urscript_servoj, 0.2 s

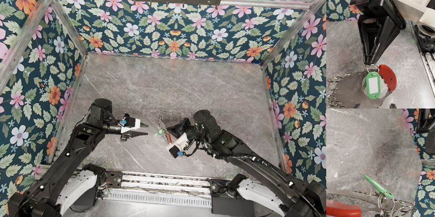R joints 45 70 45 -10 -25 -88, 208 -3 195, 22 81 -54, 45 41 79, 1. L joints -13 58 38 -24 65 47, 192 102 223, 6 -95 -32, -100 -3 -9, 27. Camera -2 16 884, 41 2 -91, 7 -100 0
servoj([0.7784, 1.2195, 0.7810, -0.1782, -0.4325, -1.5338]) # right
rq_move(252) # right
servoj([-0.2297, 1.0127, 0.6584, -0.4108, 1.1285, 0.8185]) # left
rq_move(181) # left

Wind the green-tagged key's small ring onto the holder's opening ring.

servoj([0.8198, 1.2038, 0.7673, -0.1251, -0.3260, -1.4545]) # right
rq_move(255) # right
servoj([-0.2372, 1.0428, 0.7491, -0.5634, 1.0623, 0.6285]) # left
rq_move(178) # left
